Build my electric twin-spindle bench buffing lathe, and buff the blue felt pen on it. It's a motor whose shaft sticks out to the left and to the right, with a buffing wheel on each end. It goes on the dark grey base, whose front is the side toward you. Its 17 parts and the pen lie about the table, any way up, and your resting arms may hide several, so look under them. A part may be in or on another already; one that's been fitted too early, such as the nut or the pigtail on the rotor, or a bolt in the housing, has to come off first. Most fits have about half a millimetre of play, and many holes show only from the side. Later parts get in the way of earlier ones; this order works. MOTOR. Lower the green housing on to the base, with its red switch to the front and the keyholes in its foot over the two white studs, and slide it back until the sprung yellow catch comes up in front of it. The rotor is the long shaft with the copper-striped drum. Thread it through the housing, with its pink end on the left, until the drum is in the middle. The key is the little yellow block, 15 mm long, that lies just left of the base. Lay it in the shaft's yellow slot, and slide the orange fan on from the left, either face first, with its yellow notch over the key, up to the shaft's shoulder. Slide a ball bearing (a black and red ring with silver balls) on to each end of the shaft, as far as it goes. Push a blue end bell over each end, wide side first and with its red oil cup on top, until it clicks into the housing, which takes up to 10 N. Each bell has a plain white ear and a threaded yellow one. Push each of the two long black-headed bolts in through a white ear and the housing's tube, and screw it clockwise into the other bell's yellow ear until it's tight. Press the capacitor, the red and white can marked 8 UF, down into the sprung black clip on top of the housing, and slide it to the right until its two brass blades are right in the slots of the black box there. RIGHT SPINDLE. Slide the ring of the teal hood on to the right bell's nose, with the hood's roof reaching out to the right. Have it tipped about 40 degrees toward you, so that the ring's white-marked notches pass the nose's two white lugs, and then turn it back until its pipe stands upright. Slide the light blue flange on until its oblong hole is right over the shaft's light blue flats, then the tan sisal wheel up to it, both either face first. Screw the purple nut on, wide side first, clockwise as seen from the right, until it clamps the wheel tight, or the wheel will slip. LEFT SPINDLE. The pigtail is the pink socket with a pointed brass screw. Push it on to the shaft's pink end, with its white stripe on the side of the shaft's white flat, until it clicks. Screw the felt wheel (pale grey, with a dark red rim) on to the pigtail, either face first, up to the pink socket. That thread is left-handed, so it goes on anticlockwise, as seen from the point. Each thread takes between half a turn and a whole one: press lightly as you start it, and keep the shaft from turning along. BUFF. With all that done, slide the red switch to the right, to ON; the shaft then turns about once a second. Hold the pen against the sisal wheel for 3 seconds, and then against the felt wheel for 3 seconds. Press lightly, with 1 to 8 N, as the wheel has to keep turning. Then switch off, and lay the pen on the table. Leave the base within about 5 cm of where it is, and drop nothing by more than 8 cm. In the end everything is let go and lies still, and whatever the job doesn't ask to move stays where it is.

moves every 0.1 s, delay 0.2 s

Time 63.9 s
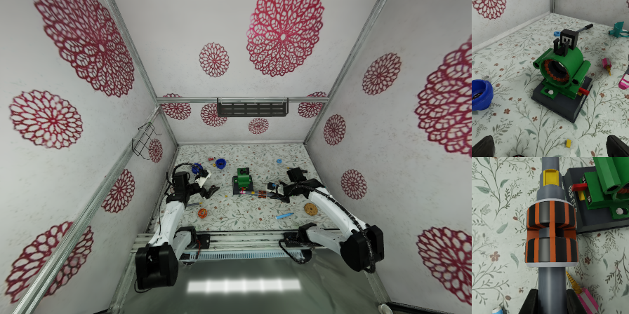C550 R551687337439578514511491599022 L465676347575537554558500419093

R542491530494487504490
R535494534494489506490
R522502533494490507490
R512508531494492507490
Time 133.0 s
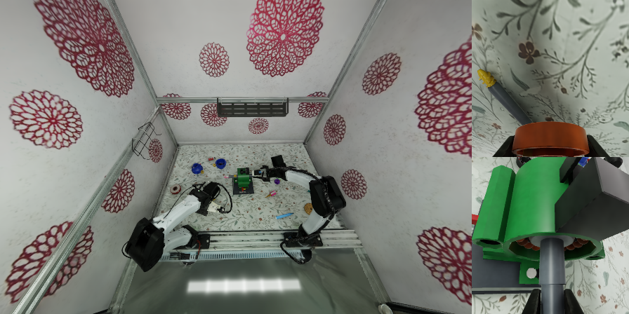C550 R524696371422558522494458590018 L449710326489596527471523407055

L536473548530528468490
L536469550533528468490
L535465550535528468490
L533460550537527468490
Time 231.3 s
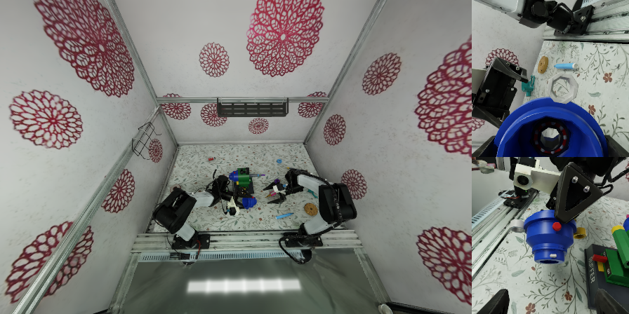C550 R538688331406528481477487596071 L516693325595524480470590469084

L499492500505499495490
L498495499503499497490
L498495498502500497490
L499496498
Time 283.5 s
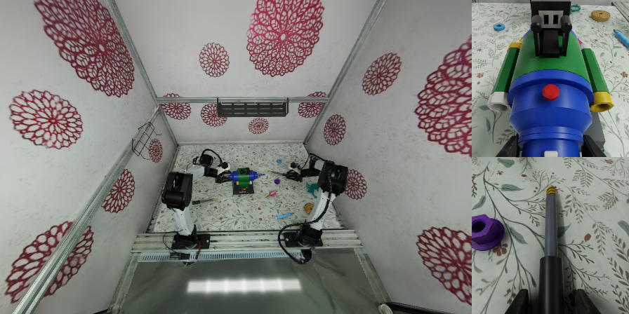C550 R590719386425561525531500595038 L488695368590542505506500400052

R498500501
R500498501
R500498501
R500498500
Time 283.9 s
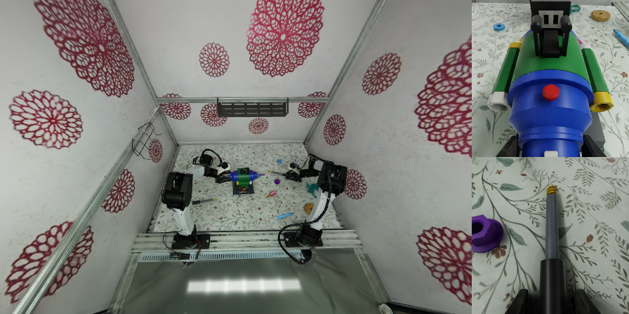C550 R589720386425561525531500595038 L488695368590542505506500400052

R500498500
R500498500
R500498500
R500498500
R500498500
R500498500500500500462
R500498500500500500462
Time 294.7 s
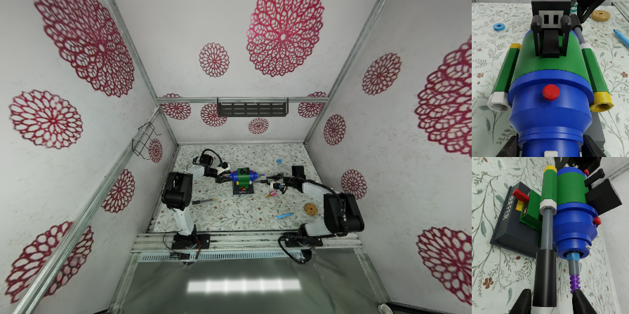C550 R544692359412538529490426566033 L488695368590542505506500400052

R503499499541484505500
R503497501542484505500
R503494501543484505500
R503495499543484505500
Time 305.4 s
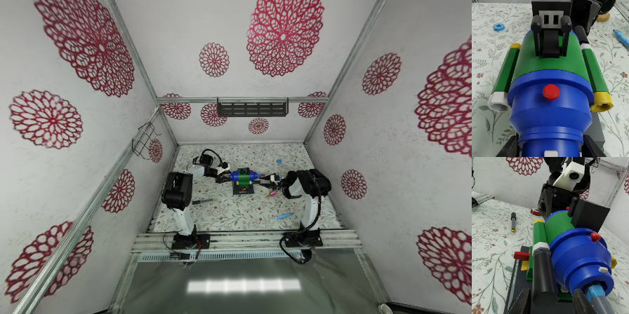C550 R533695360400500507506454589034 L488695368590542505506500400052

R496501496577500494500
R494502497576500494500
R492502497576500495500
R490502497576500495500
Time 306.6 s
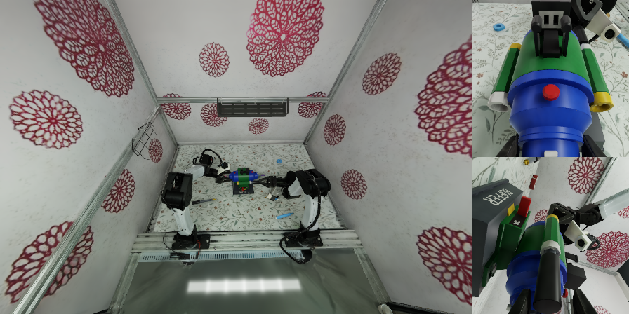C550 R531694358400500506498407462034 L488695368590542505506500400052

R500504500496500500500
R500504500496500500500
R500504499496500500500
R500504499
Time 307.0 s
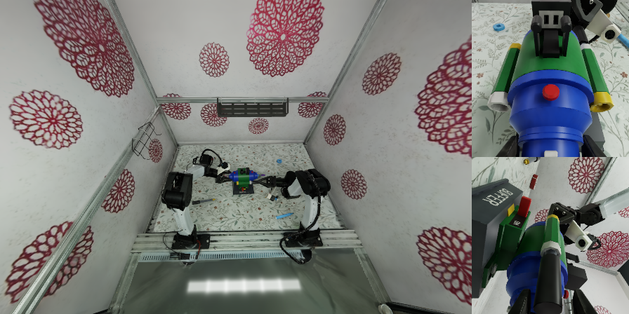C550 R531694359400500506498407463034 L488695368590542505506500400052

R500503499
hold
hold
hold
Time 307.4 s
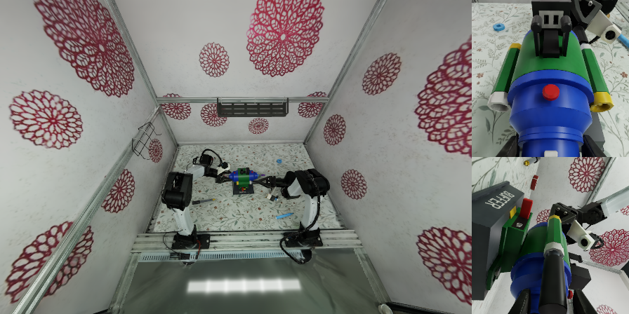C550 R531695359400500506498406466034 L488695368590542505506500400052

hold
R500500499501500500495
R500500499501500500495
R500500499501500500490
R500500499501500500490
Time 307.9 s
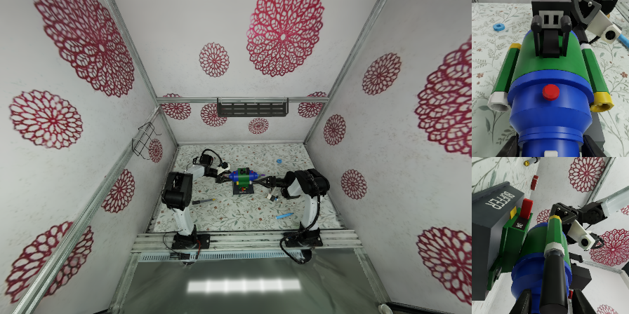C550 R531695359400500506498406467030 L488695368590542505506500400052

R500500499501500500490
R500499500501500500490
R500500500500500500490
R500500500500500500495
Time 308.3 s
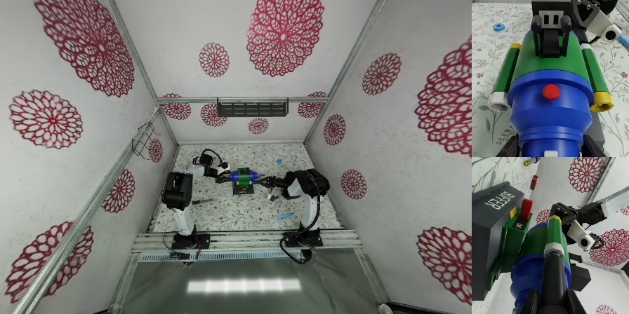C550 R531695358400500506498406466021 L488695368590542505506500400052

R500500500500500500495
R500500500500500500495
R500500500500500500505
hold
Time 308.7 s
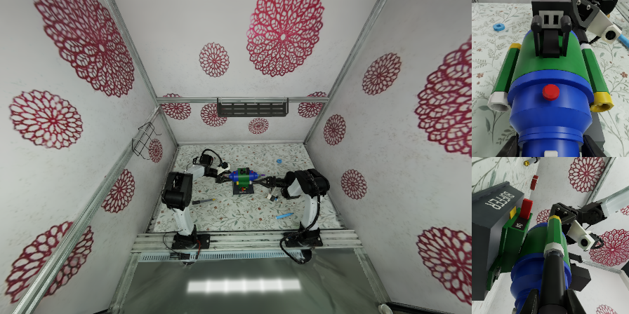C550 R531695358400500506498406466021 L488695368590542505506500400052

hold
R499500500478500501500
R497500499456500503500
R497500500438500504500
R497500500428499505500
R498500499423499506500
R497499499420499506500
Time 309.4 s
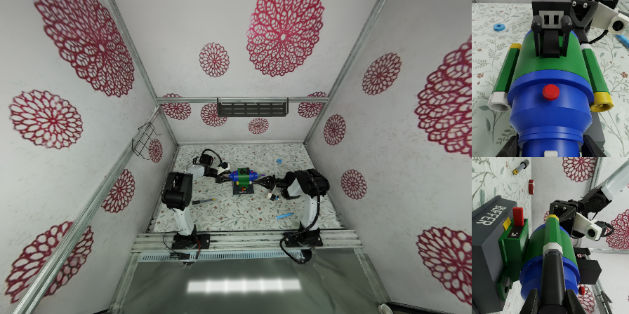C550 R531695359400500507501400510021 L488695368590542505506500400051

R497499499418499506500
R497498500418499506500
R497498500417499506500
R496498501417499506500
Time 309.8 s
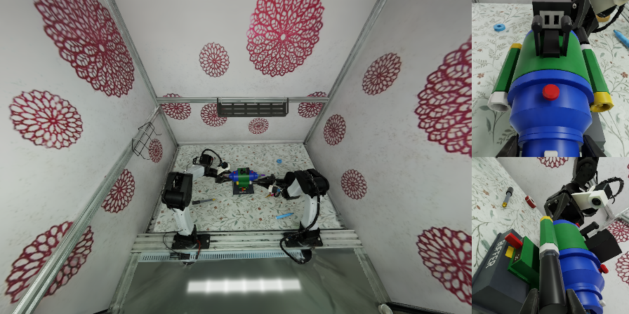C550 R531696359400500506505433574021 L488695369591542505506500400051

R496497501417499506500
R496497502417500506500
R496497503418500506500
R496497503418501506500
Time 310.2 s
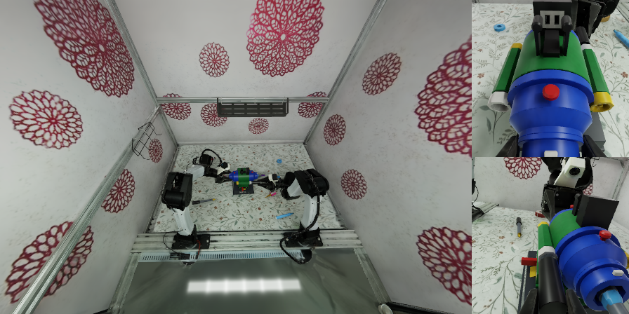C550 R530696358400500505505505600021 L488695369591542505506500400051

R497497503419501505500
R497498504420501505500
R497498504419501505500
R497498504419501505500
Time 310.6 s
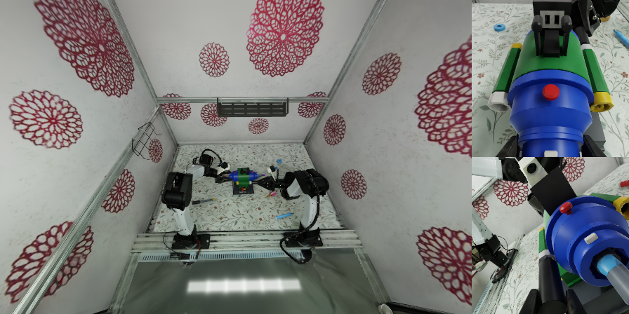C550 R530696358400500505503573568021 L488695369591542505506500400051

R497498504418501505500
R498499504418501505500
R498499504440501504500
R498499504462501502500
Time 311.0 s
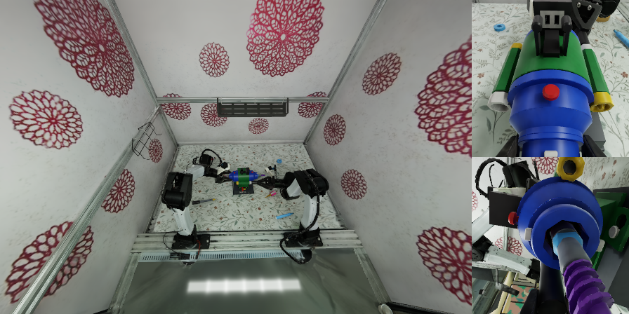C550 R529696358400499505499600499021 L488695369591542505506500400051

R498500504479501501500
R498500504488501500500
R499500504492501500500
R499500504495501500500
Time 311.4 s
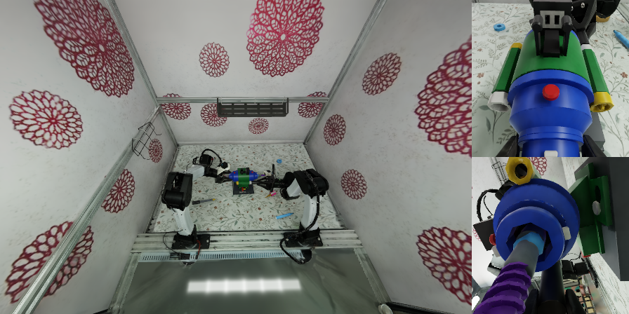C550 R529696358400499505498595470020 L488695369591542505506499400051

R499500504496501500500
R499500504
R499500504
R499500504
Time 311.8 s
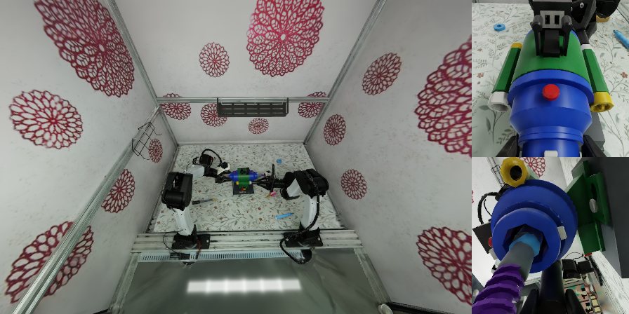C550 R529696358400499505498594467020 L488695369591542505506499400051

R499500504
R499500504
R499500504
R499500504500502500515
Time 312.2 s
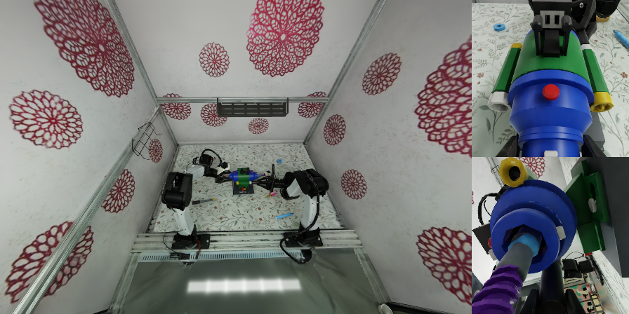C550 R529696358400499505498594466020 L488695369591542505506499400051

R499500504500502500515
R499499503502501500510
R501497502504500500500
R502496500505499500500
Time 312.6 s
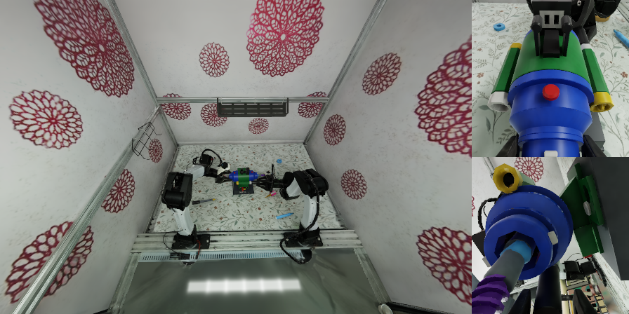C550 R529697358400500507497592461034 L488695368590542505506500400051

R502496499505499500500
R502496499505499500500
R501496499504499500500
R504496499525500499500
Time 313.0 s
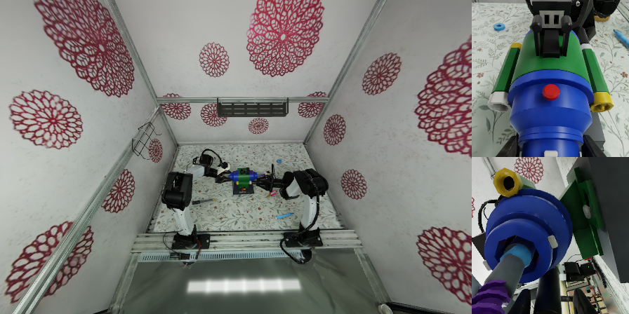C550 R529697359400500507498593463034 L488695368590542505506500400051

R507496499546500497500
R509497499564500496500
R509497499573500495500
R507497497577499495500
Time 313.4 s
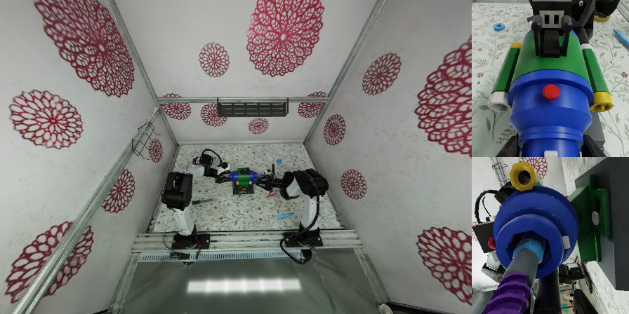C550 R530697359400500507500600493034 L488695368590542505506500400051

R506497496579499494500
R504498496580499494500
R503498497581500494500
R502498497580500494500
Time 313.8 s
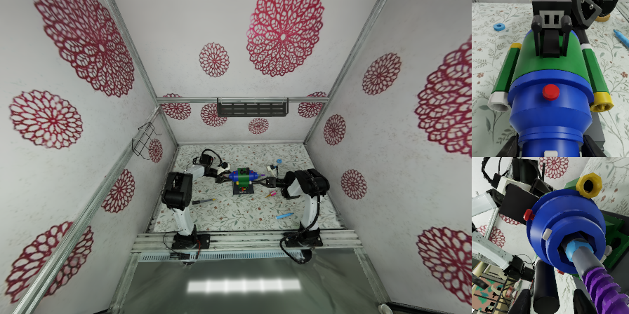C550 R531696360400500507504578562034 L488695368590542505506500400051

R502498497580500494500
R502498497558499496500
R502498497536499497500
R502498497518499499500
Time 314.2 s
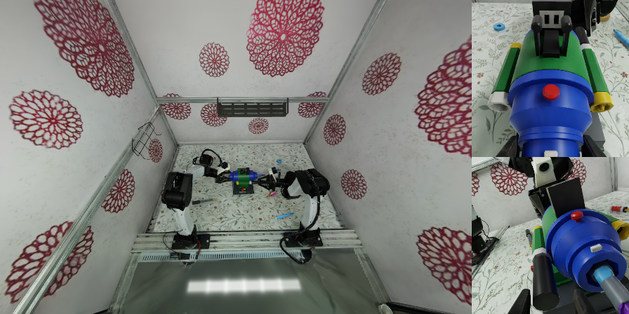C550 R531696360400500507507516598034 L488695368590542505506500400051

R502498498508500500500
R502499498503500500500
R502499498
R502500498
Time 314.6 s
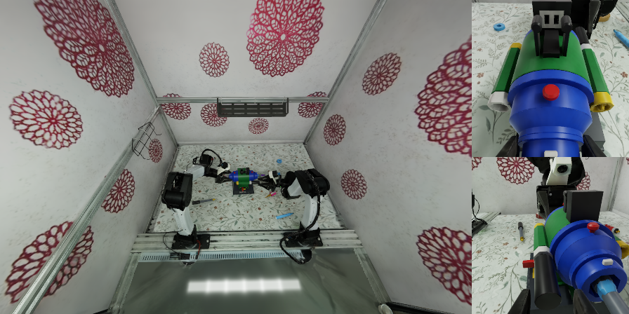C550 R531695359400500506506500600034 L488695368590542505506500400051

R501500498
R500500498
R500500498
hold
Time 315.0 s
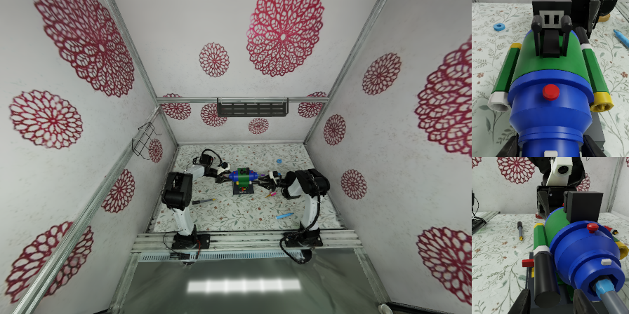C550 R532695359400500506506499600034 L488695368590542505506500400051

hold
hold
hold
hold
hold
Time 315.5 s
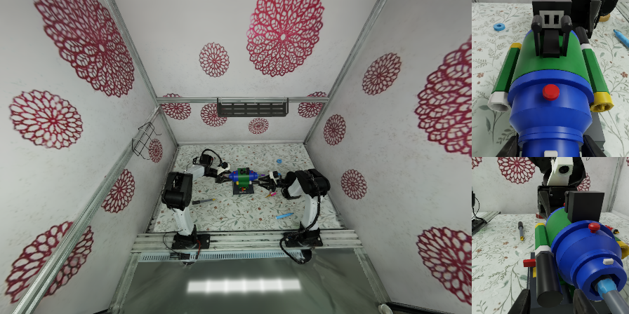C550 R532695359400500506506500600034 L488695368590542505506500400051

hold
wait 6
R502500500522500498500
R504500500545501496500
R503500499562501495500
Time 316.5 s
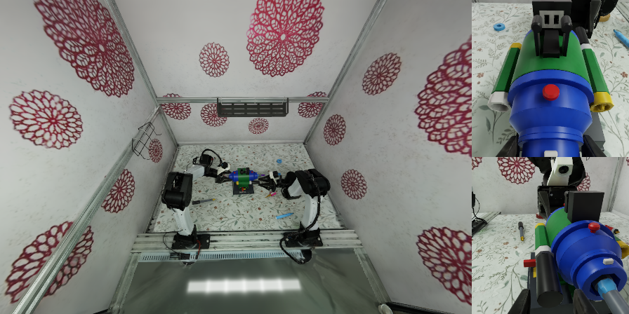C550 R532695359400500506506497600034 L488695368590542505506500400051

R503502500570501494500
R501503500574501494500
R501503500577501494500
R500503500578501494500
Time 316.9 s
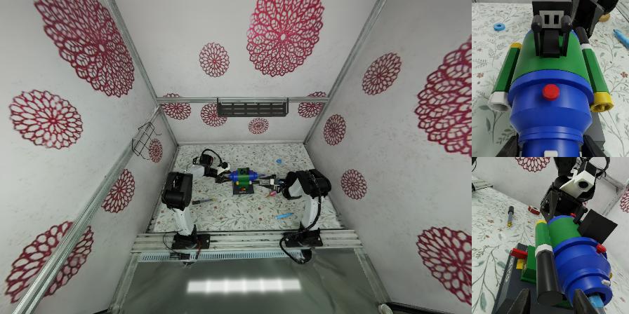C550 R532694359400500507505438579034 L488695368590542505506500400052

R499504500579501493500
R494504500579501493500
R489504500579501493500
R491504501556501495500
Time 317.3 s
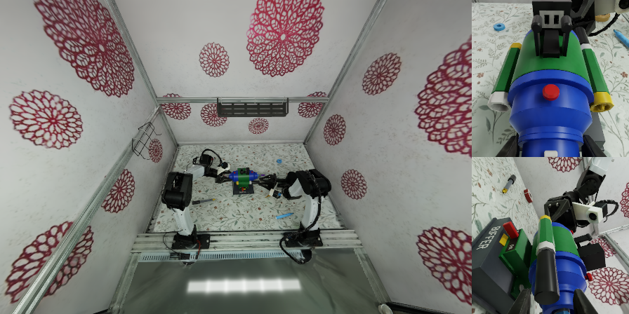C550 R532694358400499507501401514034 L488695368590542505506500400052

R493504502534501497500
R497504504516501498500
R498504504507501499500
R498504504503501499500
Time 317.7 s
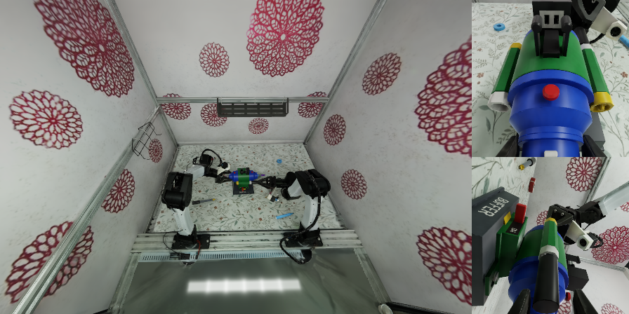C550 R531694357400499506499405468035 L488695368590542505506500400052

R498504504
R498504504
R498503503
R498503502
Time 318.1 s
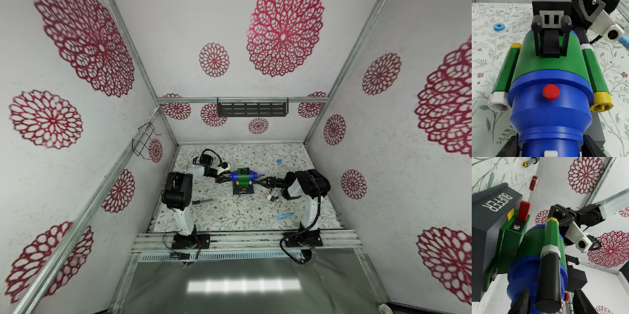C550 R531694358400500506498407464035 L488695368590542505506500400052

R499502501
R500502500
R500502500
hold
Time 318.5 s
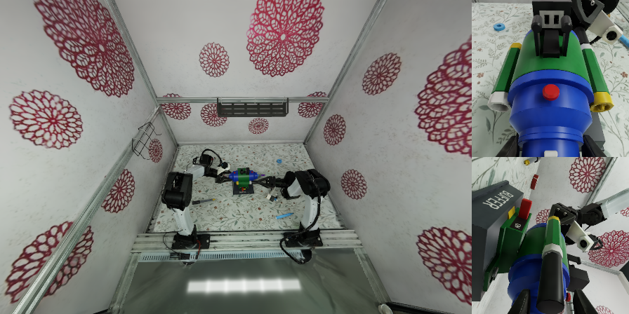C550 R530695358400500507498407464035 L488695368590542505506500400052

hold
hold
hold
hold
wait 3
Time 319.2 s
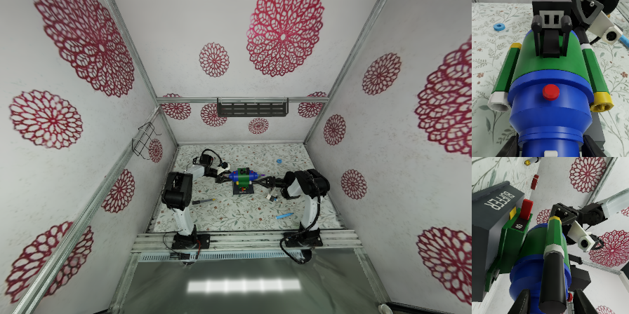C550 R530695358400500507497406465035 L488695368590542505506500400052

R500500500499500500493
R500500500500500500493
R500500500500500500486
R500500500500500500486
R500500500500500500486
R500500500500500500488
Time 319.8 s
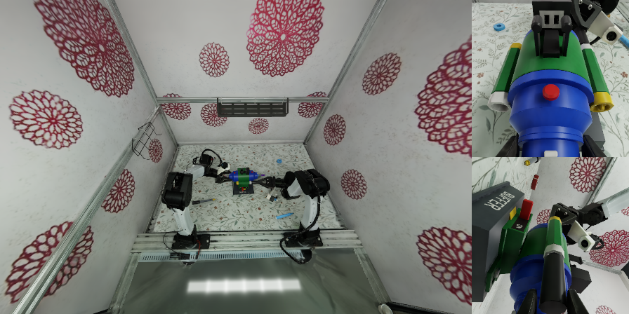C550 R530695358400500507498406465021 L488695368590542505506500400052

R500500500500500500493
R500500500500500500493
R500500500500500500493
hold
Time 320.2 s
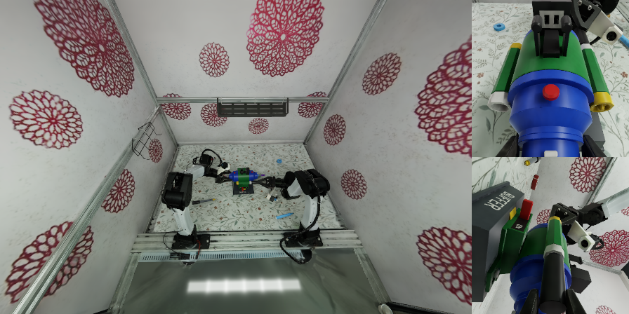C550 R530695358400500507498406465021 L488695368590542505506500400052

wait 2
R498500500478500502490
R496500500455500504490
R496500500438500505490
R496500500429500506490
R496499500425500506490
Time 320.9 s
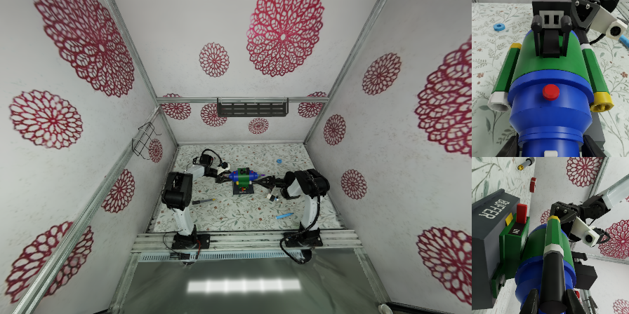C550 R530695358400500507500400495021 L488695368591542505506500400052

R496499500422500506490
R496499500420500506490
R497499500419500506490
R497498500418500506490
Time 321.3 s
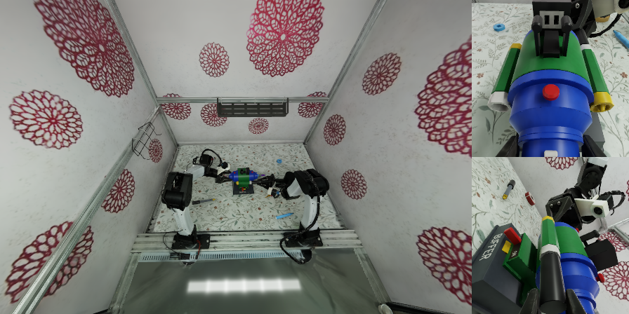C550 R530695358400500506504421561021 L488695368591542505506499400052

R497498501417501506490
R497498502417501506490
R497498502418502506490
R498498503419502506490
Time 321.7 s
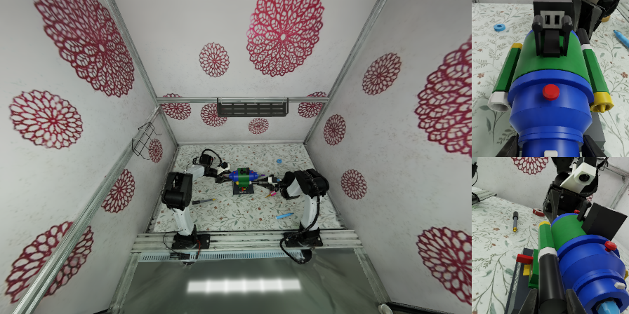C550 R530696358400500504504486599021 L488695369591542505506500400052

R498498503420502506490
R498498503420502506490
R498498503421502506490
R498498503420502505490
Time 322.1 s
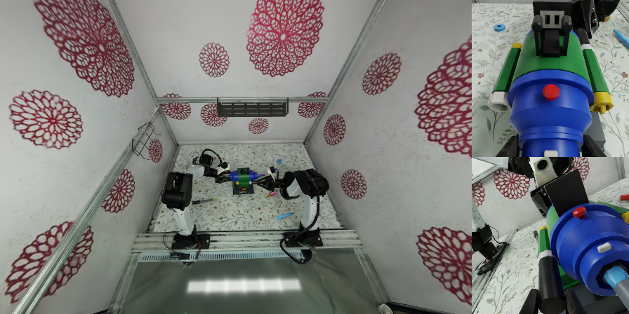C550 R529696358400500504503560580021 L488695369591542505506500400052

R498499503418502505490
R498499503414502505490
R498499503412502505490
R498500503431502504490
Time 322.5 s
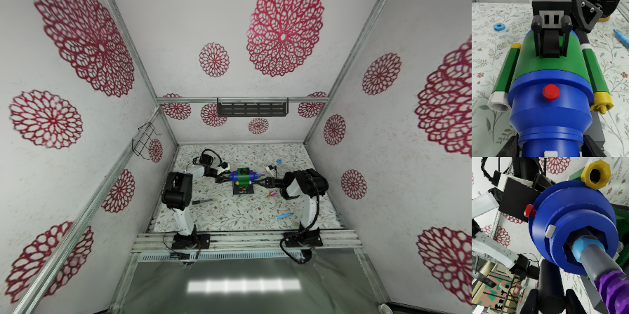C550 R529696358400499504500597526021 L488695369590542505506499400052

R499501504451503503490
R499501504469503501490
R499502503479503501490
R498502503484503500490
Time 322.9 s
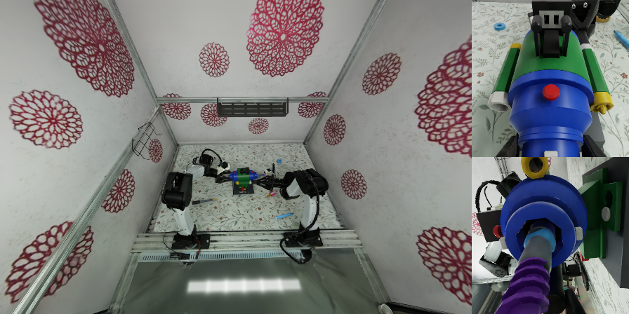C550 R529695358400499504498598480020 L488695369590542505506499400052

R498502503486503500490
R499502503487503500490
R499502503489503500490
R499502503490503500490
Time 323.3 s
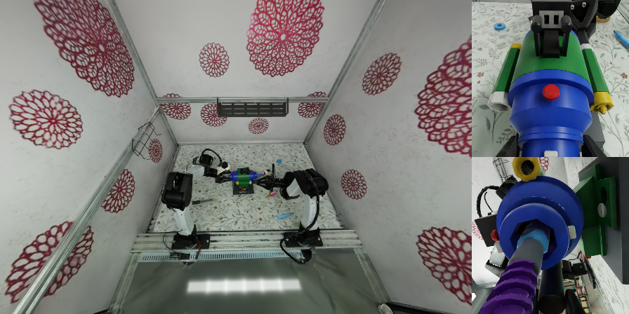C550 R529695358400499505498597475020 L488695369590542505506499400052

R499502503492502500490
R499502502494502500490
R499502502496501500490
R499502502497501500490
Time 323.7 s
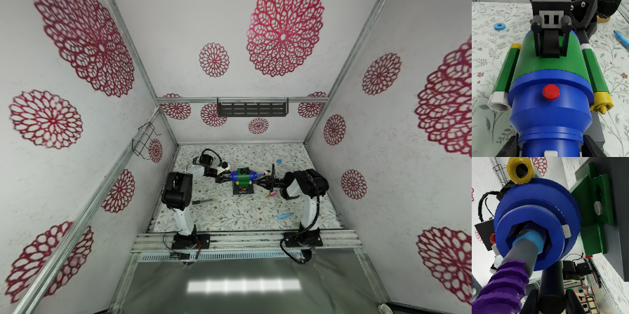C550 R529695358400499506497595469020 L488695369590542505506499400052

R499502502
R499502502
R499502502
R499502502500501499515
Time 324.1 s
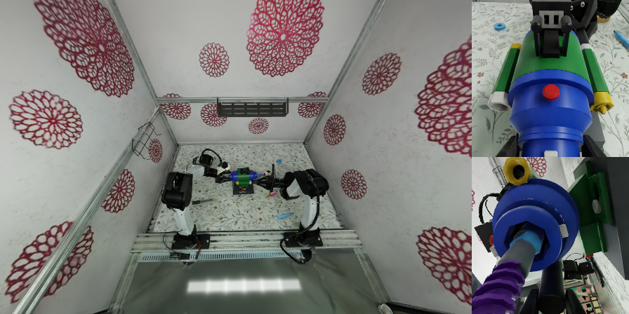C550 R529695358400499506497594467021 L488695369590542505506499400052

R499502502500501499515
R499500502504501500511
R502494499513499500500
R503492497515497501500
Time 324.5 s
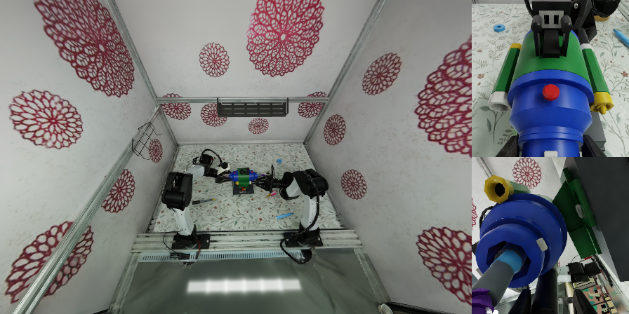C550 R528698359400501509497589454034 L488695369590542505505501400052

R503492496515497501500
R502492496514497501500
R501494496511497500500
R505497497529498498500
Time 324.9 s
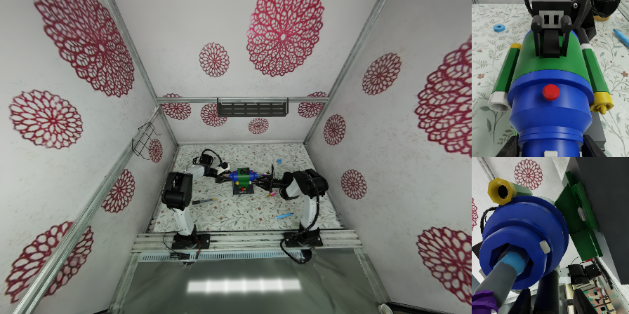C550 R528697359400500509497591459034 L488695369590542505505501400052

R509498499548499496500
R510498500564500495500
R509499500571500495500
R506498499575500494500
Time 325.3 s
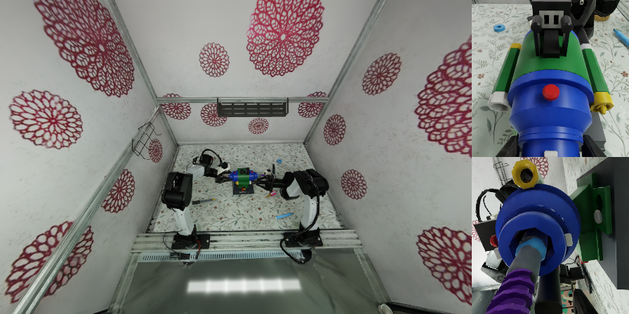C550 R530696359400500508499600495034 L488695369590542505505501400052

R505499499577500494500
R503500499578501494500
R502500499578501494500
R501500499578501494500
